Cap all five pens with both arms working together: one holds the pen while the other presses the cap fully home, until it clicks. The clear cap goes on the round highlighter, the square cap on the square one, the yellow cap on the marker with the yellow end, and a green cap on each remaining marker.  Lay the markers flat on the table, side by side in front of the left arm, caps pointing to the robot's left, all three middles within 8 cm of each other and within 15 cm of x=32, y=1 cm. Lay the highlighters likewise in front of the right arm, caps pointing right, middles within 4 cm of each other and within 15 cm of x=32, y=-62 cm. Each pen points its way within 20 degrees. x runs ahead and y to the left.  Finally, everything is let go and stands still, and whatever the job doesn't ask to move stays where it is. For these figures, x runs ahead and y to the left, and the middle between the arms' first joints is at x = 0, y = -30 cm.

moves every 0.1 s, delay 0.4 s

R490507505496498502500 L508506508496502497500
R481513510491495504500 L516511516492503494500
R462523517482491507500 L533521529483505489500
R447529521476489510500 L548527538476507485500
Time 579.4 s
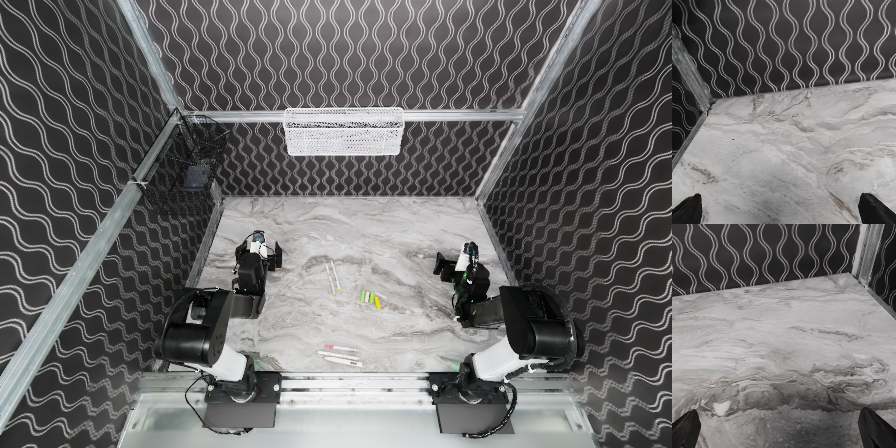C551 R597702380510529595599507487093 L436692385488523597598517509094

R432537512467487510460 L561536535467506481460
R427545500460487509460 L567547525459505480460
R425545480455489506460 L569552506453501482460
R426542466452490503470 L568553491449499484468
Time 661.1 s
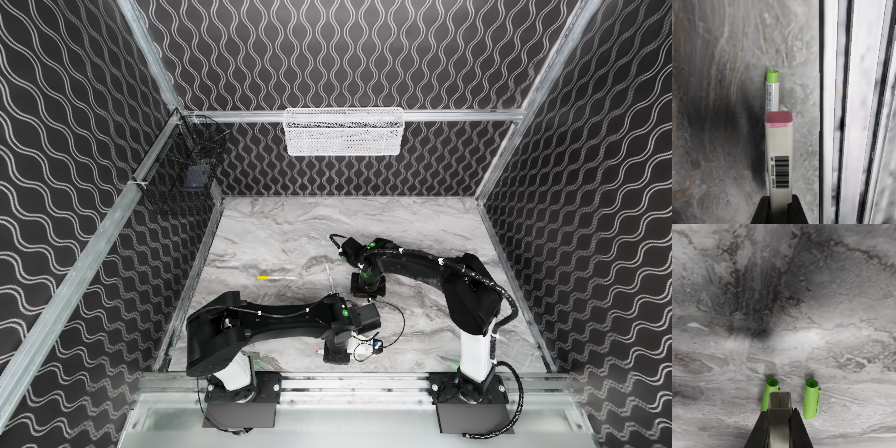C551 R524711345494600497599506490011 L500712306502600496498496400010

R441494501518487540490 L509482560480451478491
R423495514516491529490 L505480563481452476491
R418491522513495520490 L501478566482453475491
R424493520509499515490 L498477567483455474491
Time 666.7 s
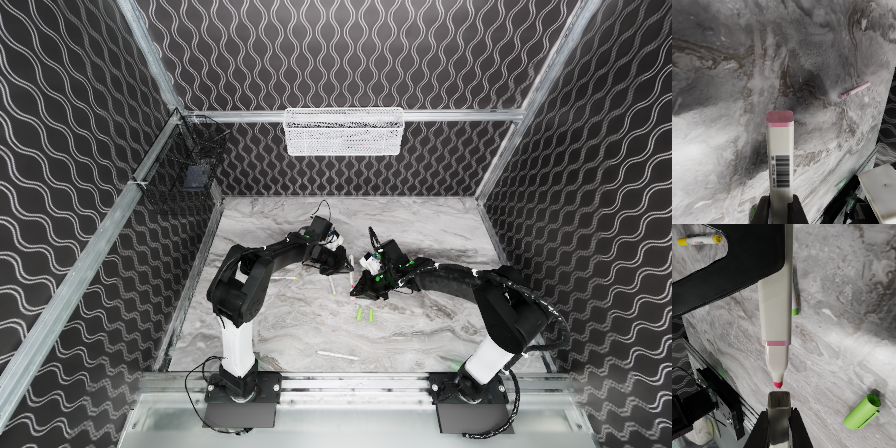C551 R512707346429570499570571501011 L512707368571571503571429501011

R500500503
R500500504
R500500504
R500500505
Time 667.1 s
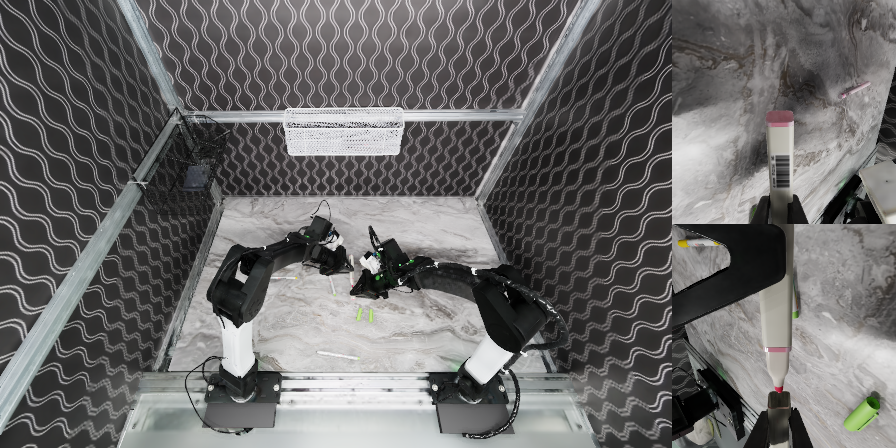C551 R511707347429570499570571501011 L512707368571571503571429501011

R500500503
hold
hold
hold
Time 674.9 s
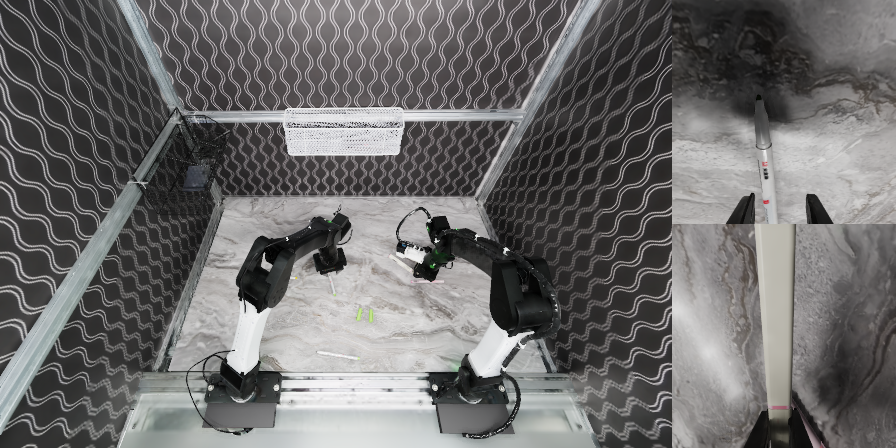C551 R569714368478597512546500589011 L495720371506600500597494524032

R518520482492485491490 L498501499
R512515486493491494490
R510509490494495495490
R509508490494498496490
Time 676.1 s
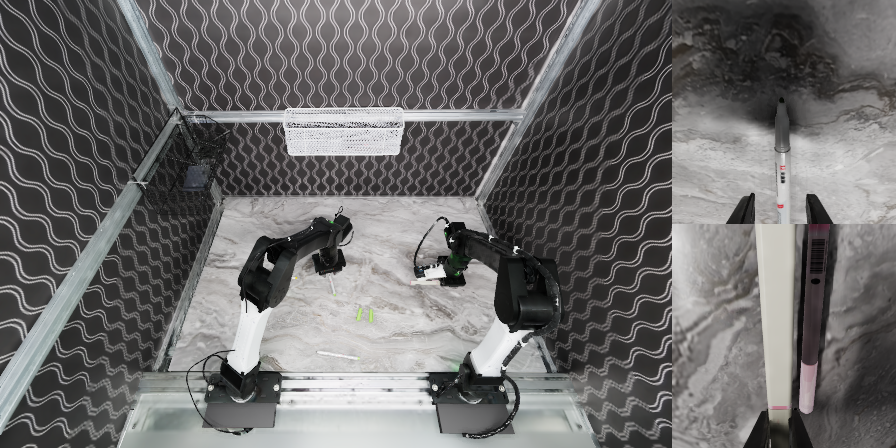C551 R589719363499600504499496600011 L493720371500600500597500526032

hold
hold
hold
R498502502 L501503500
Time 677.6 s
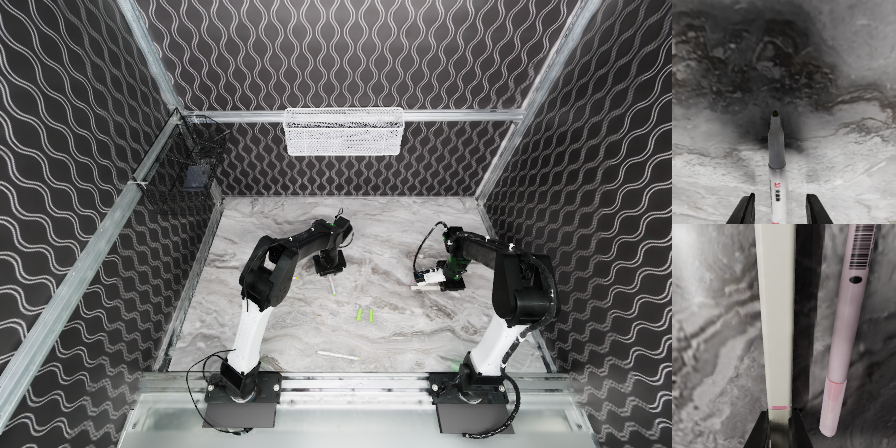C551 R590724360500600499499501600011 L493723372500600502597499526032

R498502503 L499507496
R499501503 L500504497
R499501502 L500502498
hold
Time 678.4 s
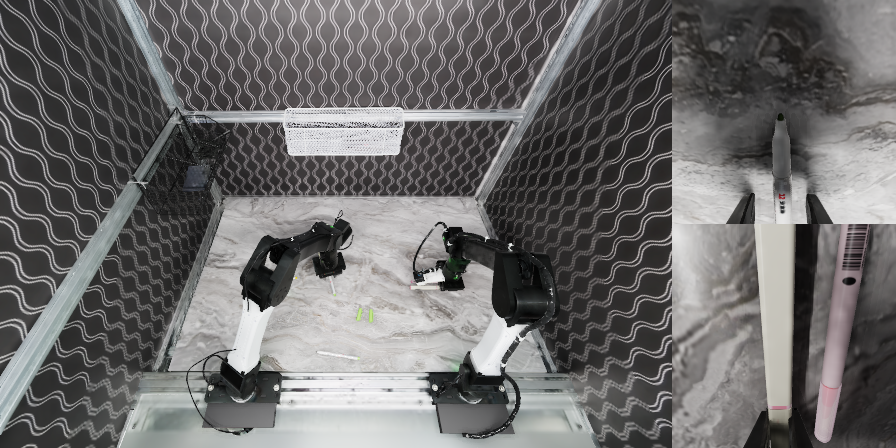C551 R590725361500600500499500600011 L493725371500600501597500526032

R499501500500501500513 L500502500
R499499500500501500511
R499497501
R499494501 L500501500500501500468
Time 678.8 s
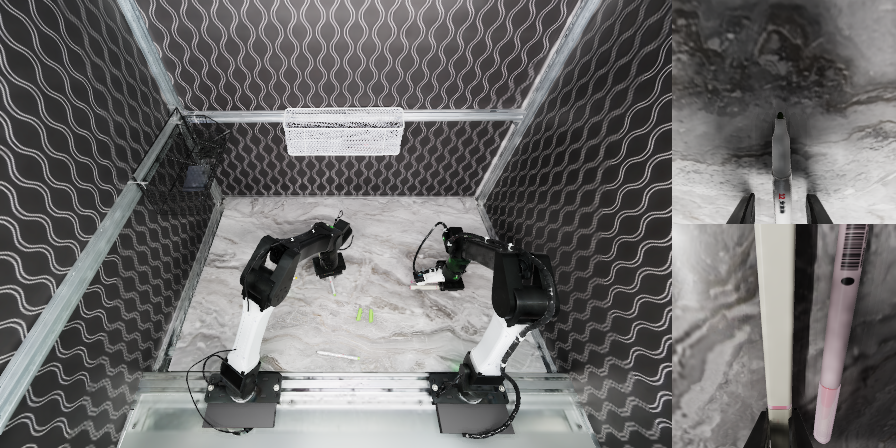C551 R590725361500600500499500600011 L493725371500600500597500526032

R499491502 L500501500499501500468
R499486503 L500500500499501500489
R499481505 L500500500499501500492
R499472507 L500500500500501500492
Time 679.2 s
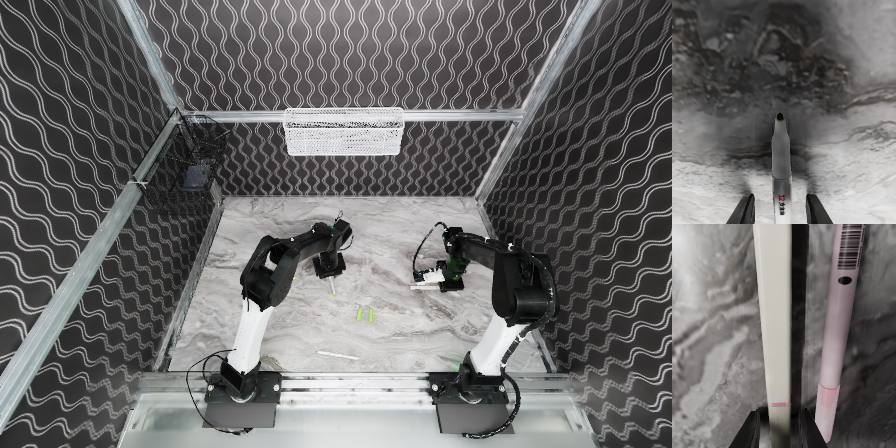C551 R590725361500600501500499600023 L493726371500600501597500526032

R499465507 L500500500500500500492
R494463505501503500500
R490462502501506500500
R475467499501516500500
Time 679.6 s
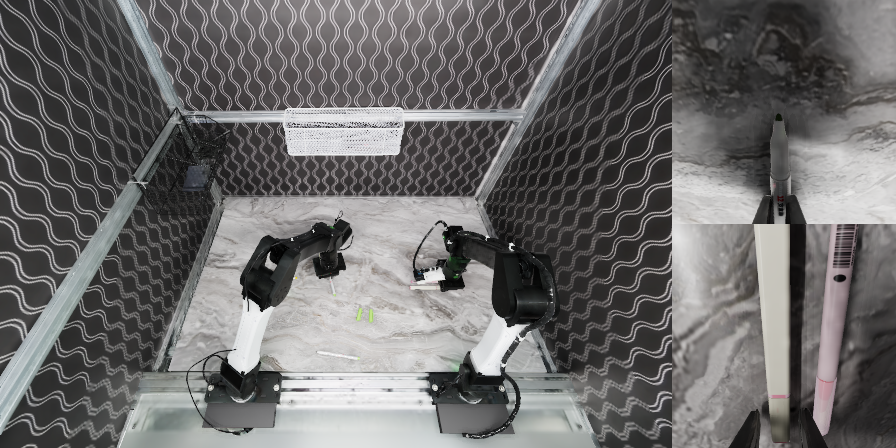C551 R590723362500600500500500600023 L493726371500600501597500526009

R462472496501525500500
R453478494501534500510
R450481493502540500510
R451483492503544500506
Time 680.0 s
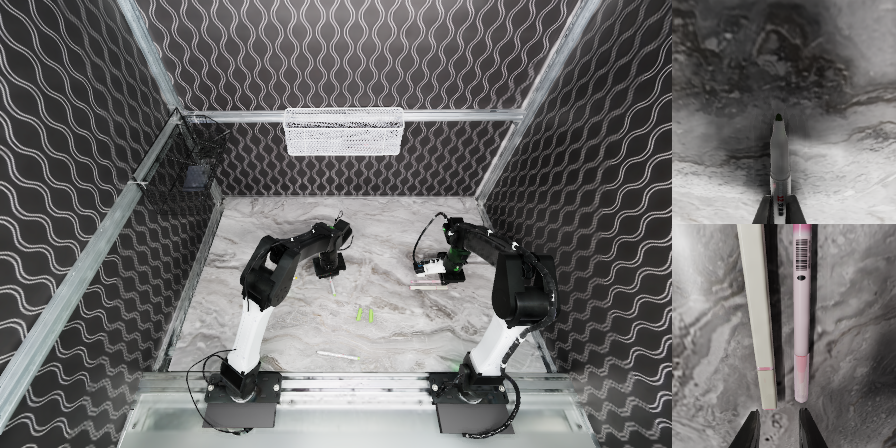C551 R588716364500600499504501600023 L493726371500600501597500526009

R451484492504546500500
R452485490504547501500
R453485489504548501500
R453486486504548501500
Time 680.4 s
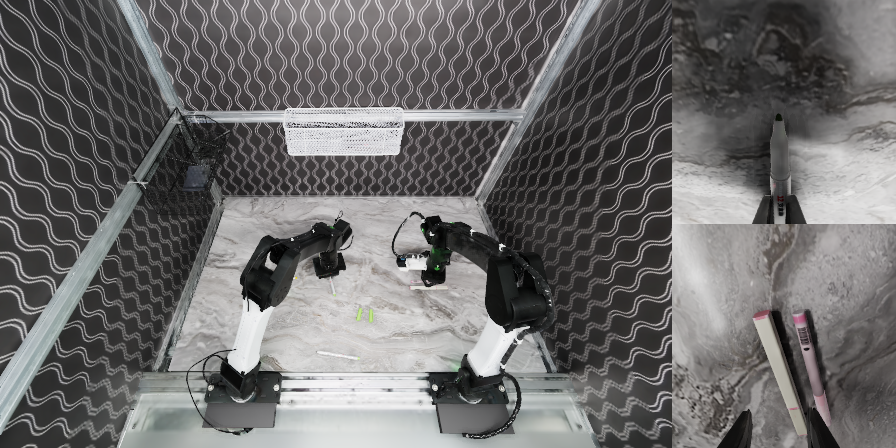C551 R573713361501600497530502595032 L493726371500600501597500526009

R452487484504548501500
R453488481504548501500
R454490480504549502500
R456493478504549502500
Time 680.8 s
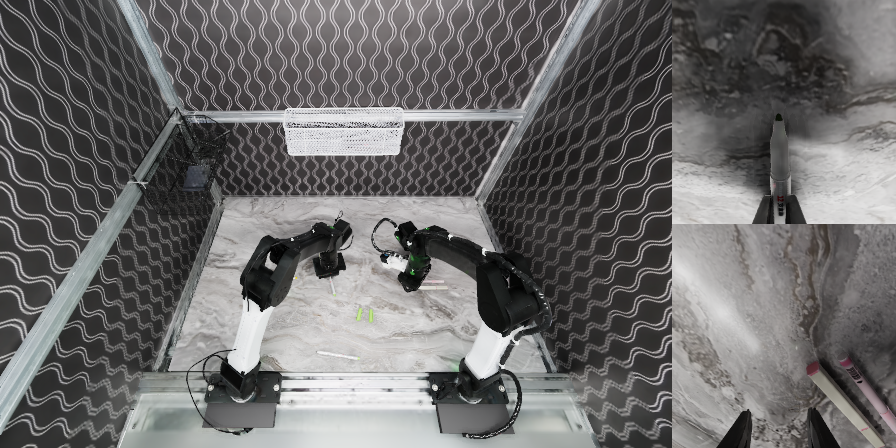C551 R557713355501600497565501576032 L493726371500600501597500526009

R456496476504549502500
R459504476504546502500
R463511476503543502500
R475520485502533502500
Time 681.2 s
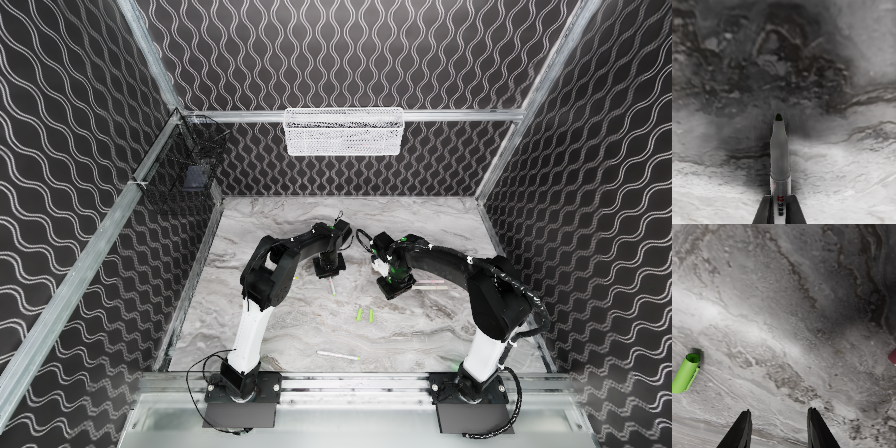C551 R542713347502600498590499543032 L493726371500600501597500526009

R486526493502523502500
R492521502503514502500
R493514506503508503500
R491508507504504503500
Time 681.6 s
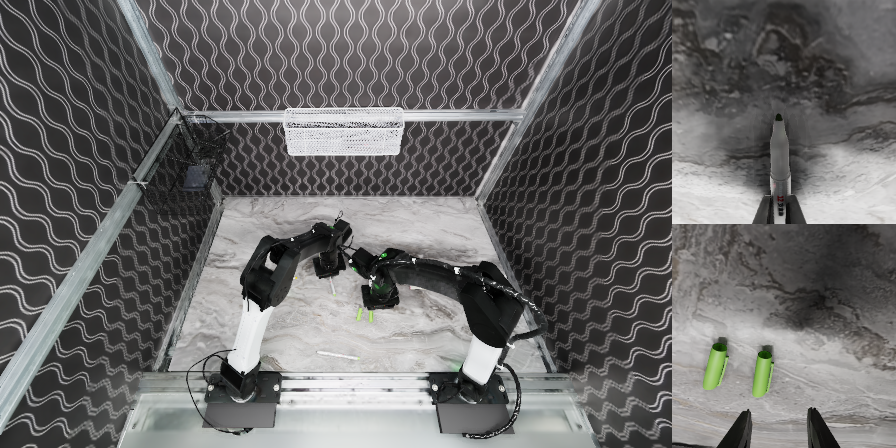C551 R530715337502600499600498506032 L493726371500600501597500526009

R492507506503502503500
R494507504503501502500
R495508504
R496505503
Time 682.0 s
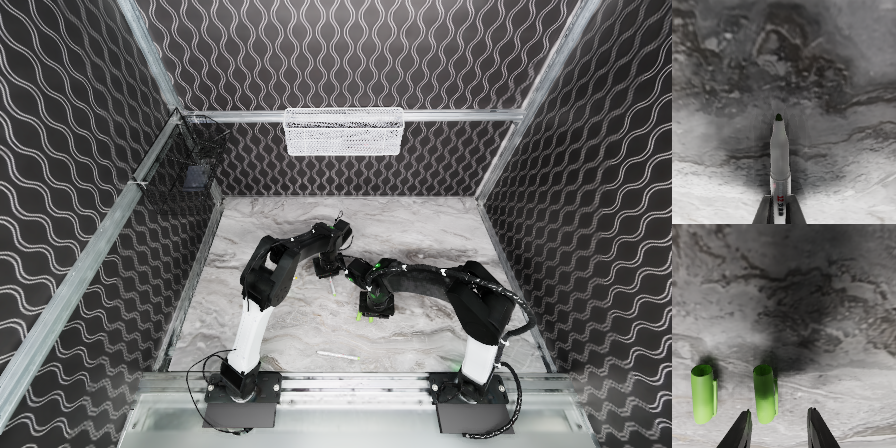C551 R529722335502600498600498491032 L493726371500600501597500526009

R496502504
R496499503
R496498503
R496498503
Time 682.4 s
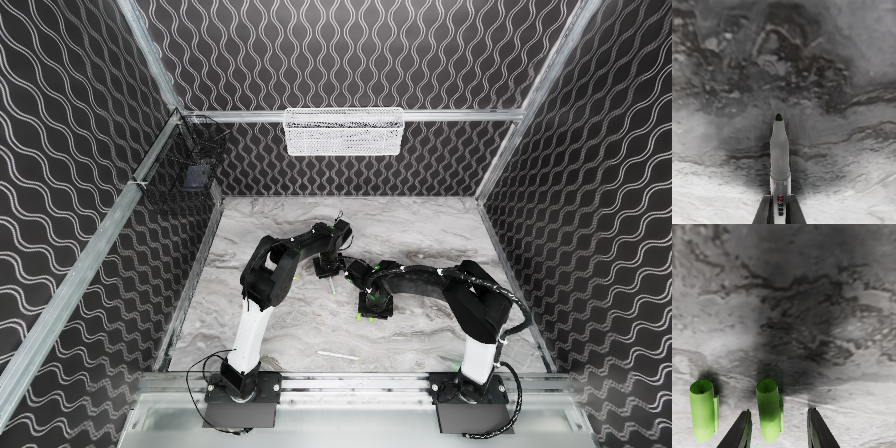C551 R528724335501600499599499489032 L493726371500600501597500526009

R496499503
R497499503
R498499503
R499499502
R499499502
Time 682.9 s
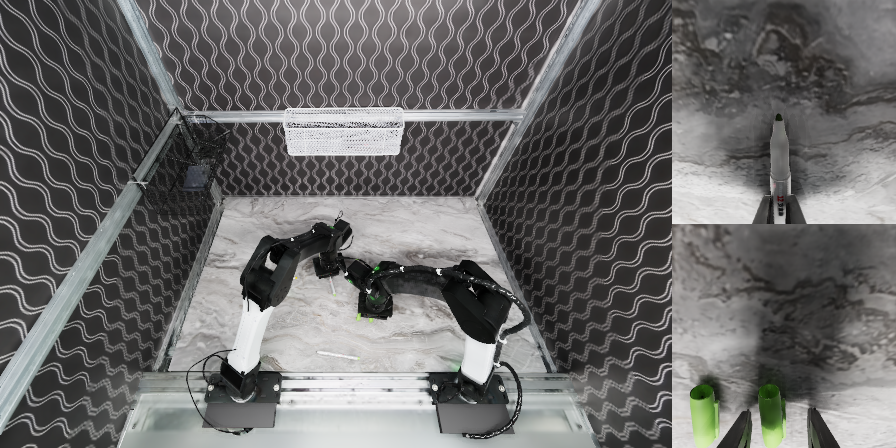C551 R528725335501600499599499489032 L493726371500600501597500526009

R500499501
R500499502
R500499501
hold
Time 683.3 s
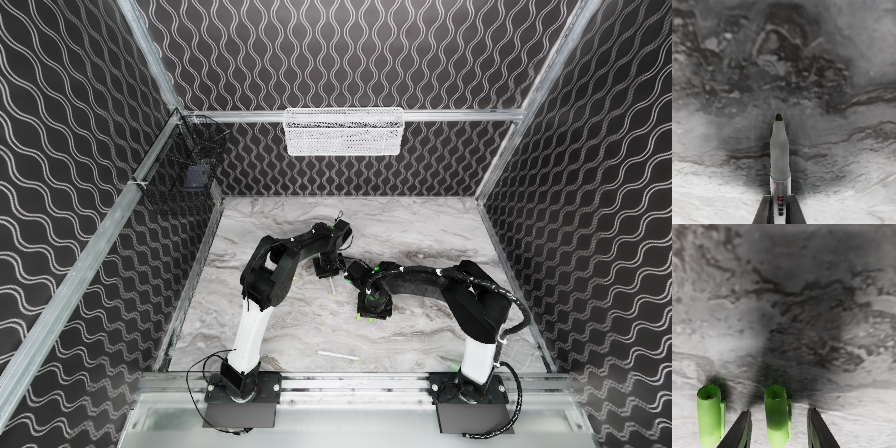C551 R527725336500600500599500489032 L493726371500600501597500526009

hold
hold
R500500501 L501494502
R499502501 L503488504
R499503500 L504474507
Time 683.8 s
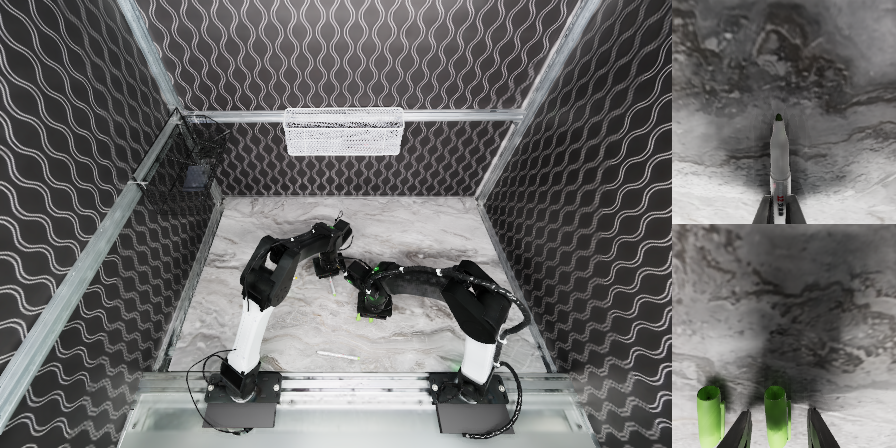C551 R527725336500600501599500489032 L493726371500600500597500526009

R500504500 L505461509
R500504500 L500457502
R501504499 L494460492
R502504499499500499467 L491472487
R502504498499500499467 L494473492
R502504498499500499486 L497476497
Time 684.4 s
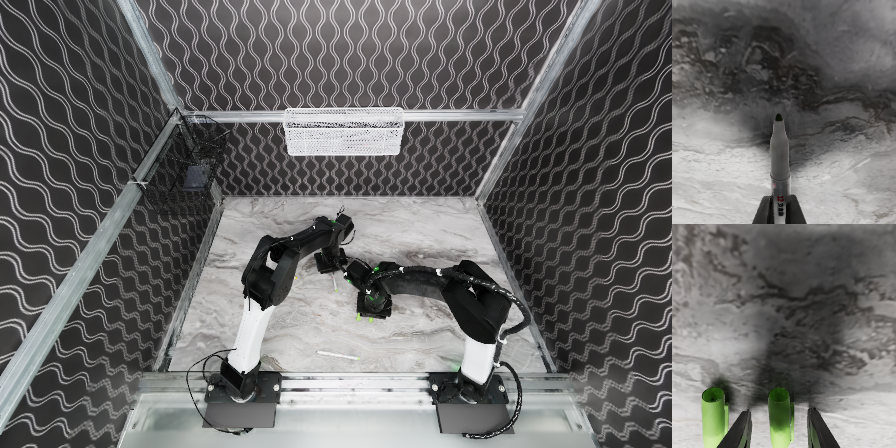C551 R527725336500600501599501489032 L495720373501600501597499526009

R502504498499500499488 L498479499503500499492
R502504498499500499488 L498480500503500498492
R502504498499500499488 L499480500503500498492
R502503498 L499482501503500498492
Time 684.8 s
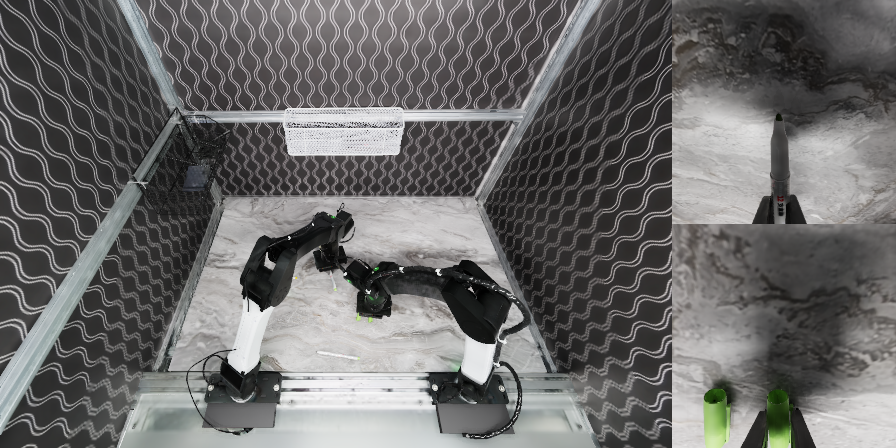C551 R527725336499600501599501489013 L494717371499600498597502526009

R502503498 L499488501
R502503498 L499496501
R502503498
R502503499 L500502501
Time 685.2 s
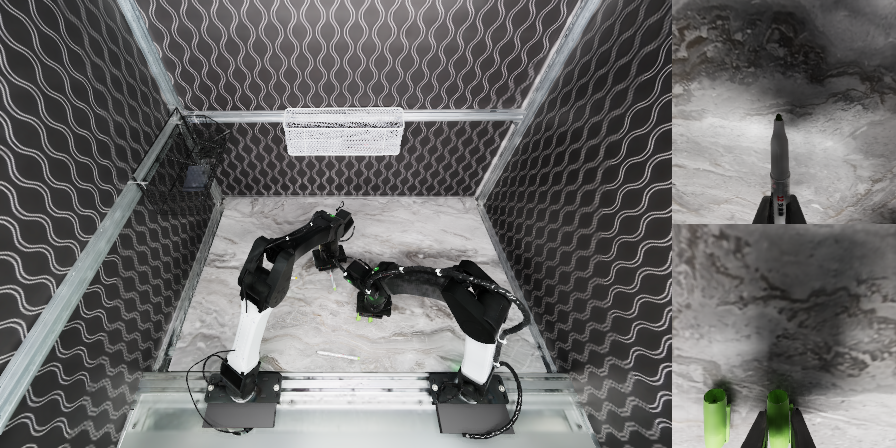C551 R527725336499600501599501489013 L493713371500600499597501526009

R502503499 L500502501
R502503498 L501502501
R502503498 L501502501
R502503498 L501502501
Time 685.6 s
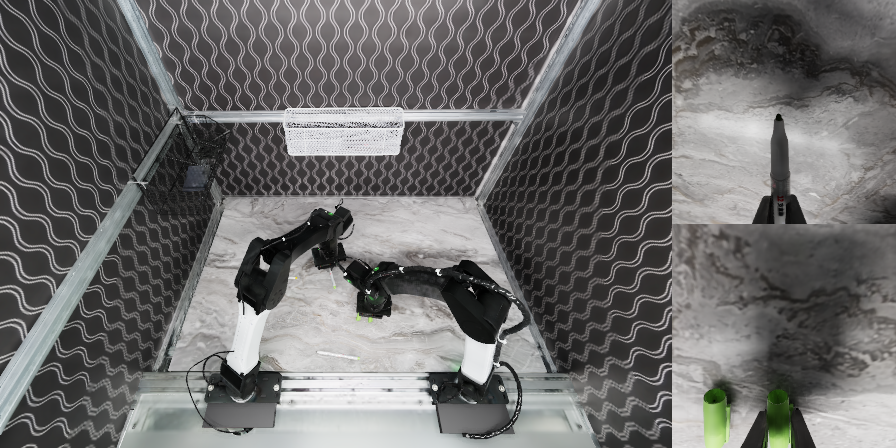C551 R527725336499600501599501489013 L493711371500600500597500525009

R502503498 L500502501
R502503498 L500502501
R502503498 L501502501
R502503498 L501502501
R500497500 L501502501
R498491501 L500502501
R496477504 L500502501
R493463506 L500502501
R493449507501497502490 L501502501
R494441507502494503490
R499446508505478507490
R500449512508461512490
R500460517513449515490
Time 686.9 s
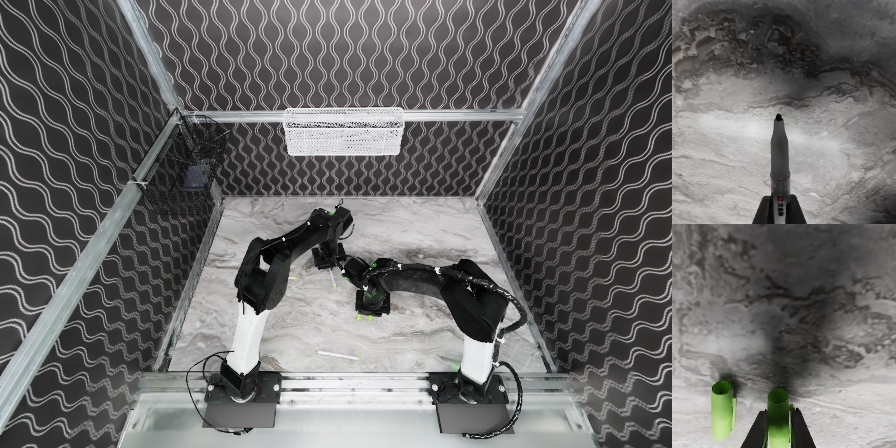C551 R526722337501600500599499489013 L493711371500600500597500525009

R499472520516443515490
R497482520520439514490 L503501494498506497492
R492485523524437514490 L505503487495512494492
R489481526528436514490 L509504474490522487492
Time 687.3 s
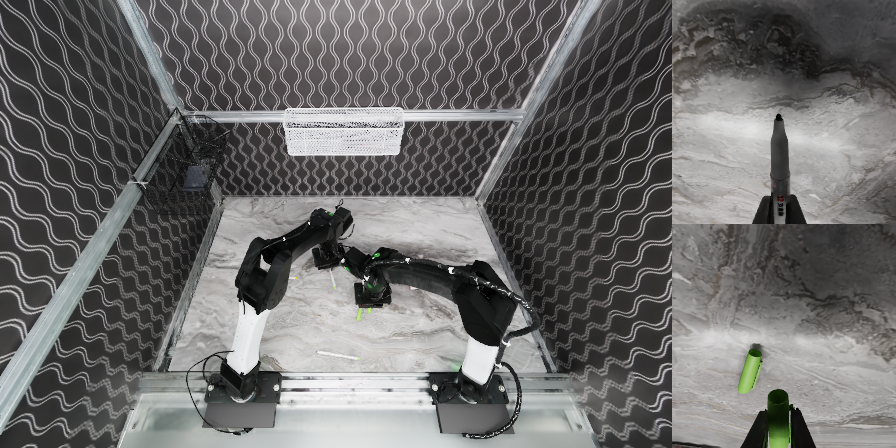C551 R524712339499600501600501504013 L493711371500600500597500525009

R487477529532436515490 L512505462486529482492
R487473530535437513490 L516500453485535475492
R488472529538438511490 L519492452487538468492
R488470529541439508490 L520483452490539462492
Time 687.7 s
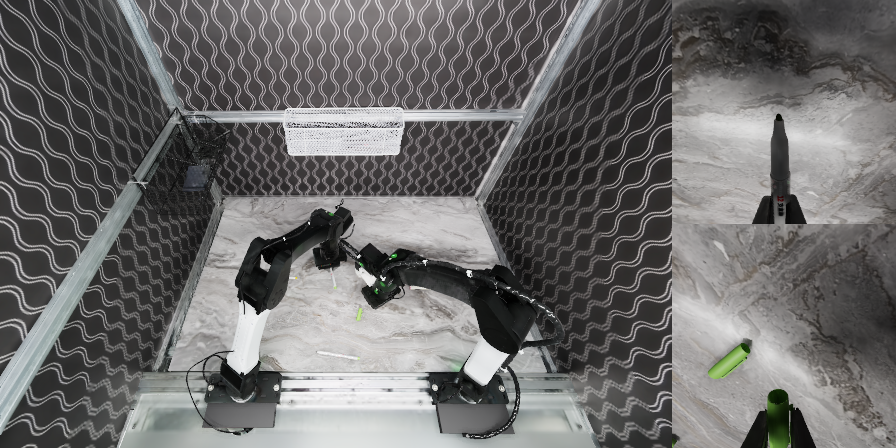C551 R529712343487599508579506561013 L495712370503600498598497519009

R489468528544440507490 L522477452493538458492
R490466528546442504490 L522473456496535457492
R490464527548444502490 L521472459498531457492
R488463528550446499490 L518473467500525462492
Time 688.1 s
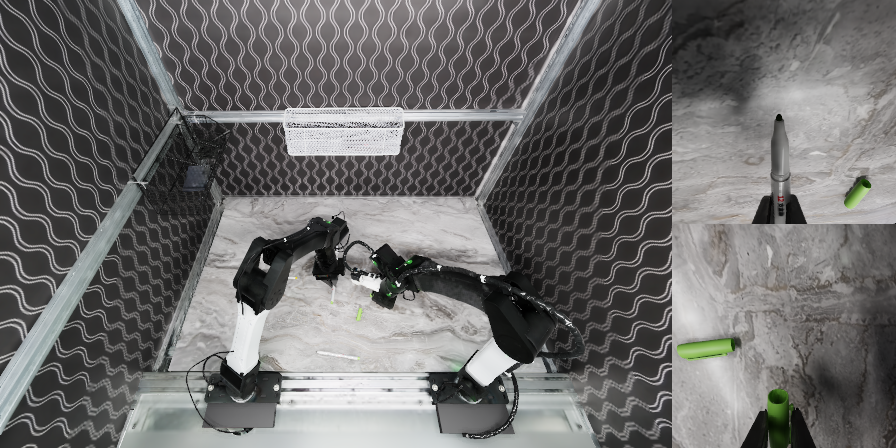C551 R531713347474595517540495592013 L497717358516597479598483494009

R487463528552447498490 L515474473501519467492
R476466531545457499490 L511478483502512476492
R466469533538467500490 L507481489501507484492
R460470525528479503490 L504484493501503489492
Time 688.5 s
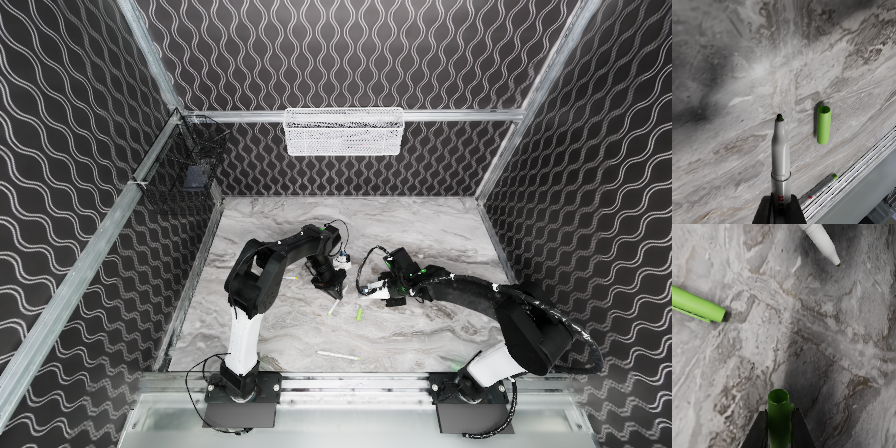C551 R533713351461587529481461590013 L502713344541582461576445464009

R459473514520486505490 L503486494500501492492
R466468510515493507490 L502486494500500494492
R473467510513497507490 L501487494499500495492
R480469511511499507490 L501489495499500496492
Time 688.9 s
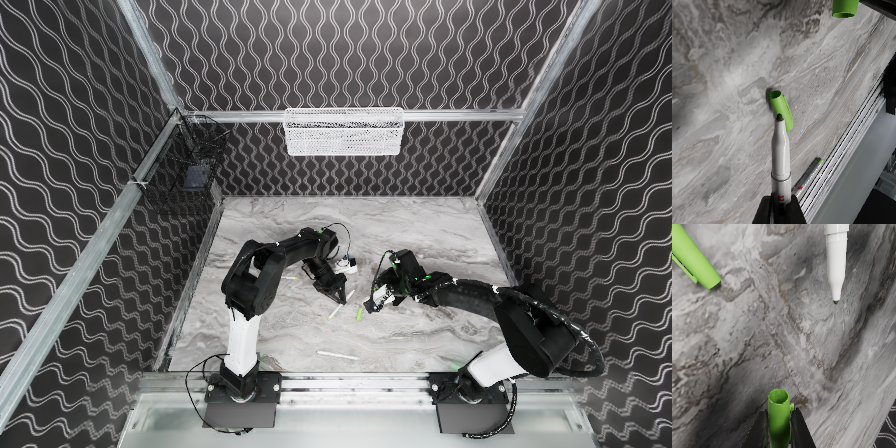C551 R530713356452579538448440560013 L505711340550574455559433455009

R482470510509500507490 L501493496
R485470511508501508490 L499498496
R487471512508501508490 L498500496
R488471513508501508490 L499500497
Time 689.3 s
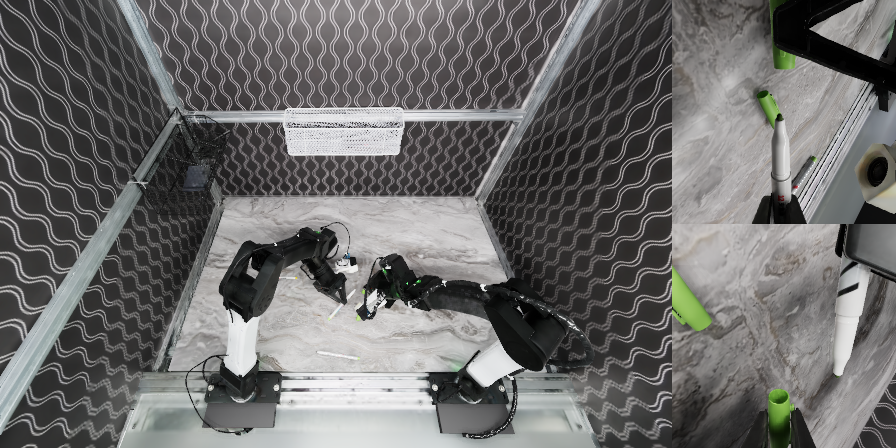C551 R523714355449577539441436550013 L505708340553572456556431453009

R488471513508500508490
R488471512507500508490
R488471512507500508490
R489473511507500507490
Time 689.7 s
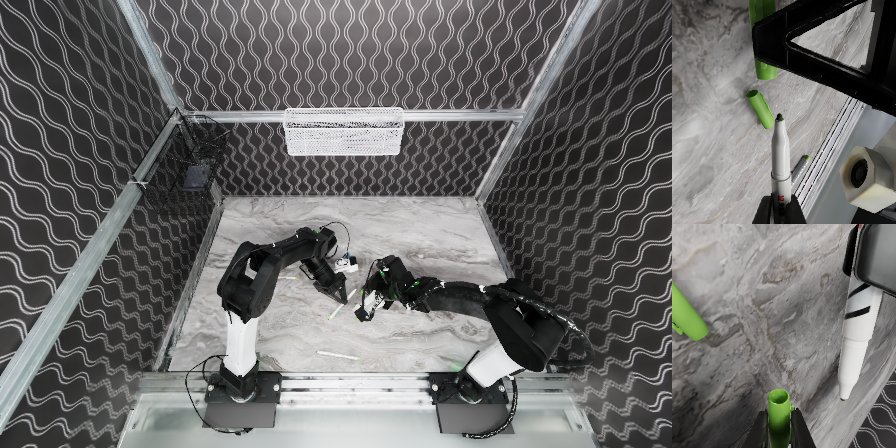C551 R522713354450577540441436549013 L506707339554571455554430454009

R490476509506500507490
R493483505504500505490
R496492502
R498499499
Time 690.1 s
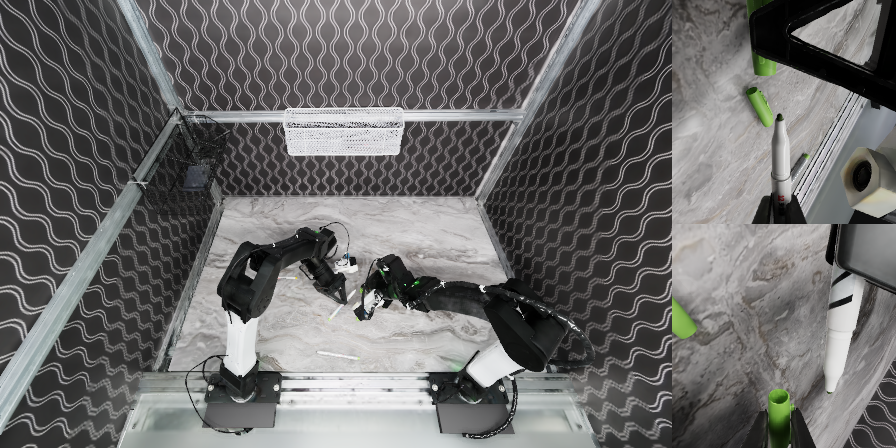C551 R521711355448575542442434548013 L505707339554571455554429455009

R500501499
hold
hold
R500502497
